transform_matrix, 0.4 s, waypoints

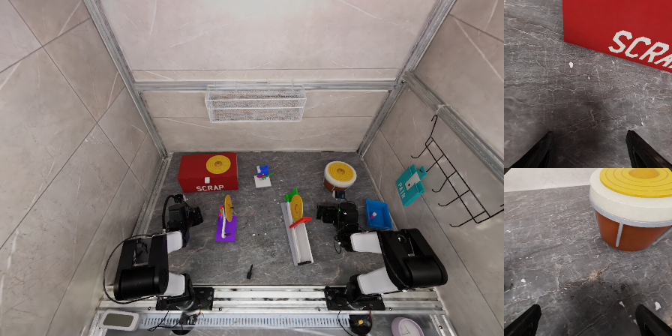R 354 -289 57, 86 0 -52, -3 -100 -6, 95. L 332 342 36, 75 5 -66, 24 -95 20, 71. Camera -116 60 901, 64 0 -77, 0 -100 0
right matrix: 0.514 -0.033 0.857 0.354 -0.070 -0.998 0.004 -0.289 0.855 -0.062 -0.515 0.057; gripper: 0.095
left matrix: 0.621 0.238 0.746 0.332 0.307 -0.950 0.047 0.342 0.721 0.200 -0.664 0.036; gripper: 0.071

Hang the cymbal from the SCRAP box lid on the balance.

left matrix: 0.461 0.381 0.801 0.376 0.646 -0.764 -0.008 0.324 0.609 0.521 -0.598 0.124; gripper: 0.044
